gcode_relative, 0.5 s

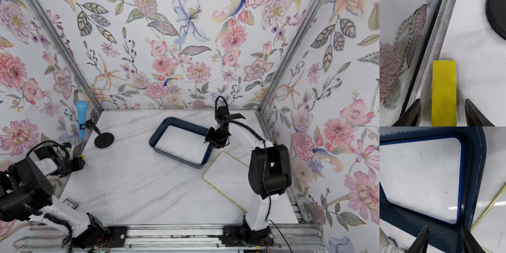R 390 -163 111, 15 37 -92, -39 -83 -40, 39. L 321 541 20, 52 14 -84, 27 -96 0, 55. Camera -62 -58 794, 64 -1 -77, -1 -100 0

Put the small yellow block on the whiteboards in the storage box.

T1 G91 G1 X0.3 Y-0.5 Z-0.6 A0.0 B0.1 C0.0 S39.3
T2 G91 G1 X1.7 Y1.0 Z-3.0 A-0.3 B-0.1 C0.0 S55.0
